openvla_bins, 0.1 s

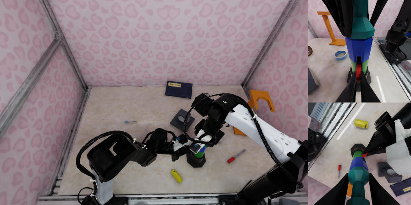R 217 171 724, -5 68 73, -71 -54 45, 44. L 174 226 790, 98 12 17, 2 77 -64, 10. Camera 871, 0 -63 -78

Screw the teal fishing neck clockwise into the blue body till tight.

128 128 128 128 128 128 0 128 128 128 128 128 128 0
